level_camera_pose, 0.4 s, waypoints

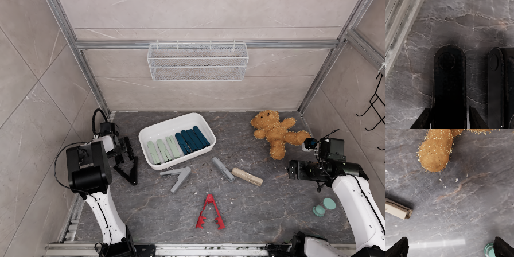R 418 712 375, 4 88 48, 100 0 -8, 91. L -385 855 563, -19 89 41, 91 1 42, 39. Camera 879, 0 77 64, 100 1 0
R604678344504588548600500492091 L404714391481589541591501542039

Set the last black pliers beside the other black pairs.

L405699386480588542591500542079
